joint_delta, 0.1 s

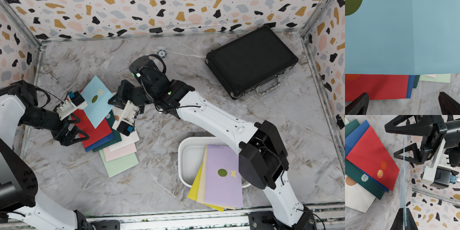R joints 46 132 115 -20 -31 -108, 372 204 170, 10 85 -51, 12 50 86, 1. L joints 19 111 80 -71 33 74, 322 324 86, 1 -57 -82, -78 -52 35, 85. Camera 51 38 828, 38 -2 -93, -5 -100 0

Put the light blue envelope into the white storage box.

R526342406352568580499 L458372331726428507501
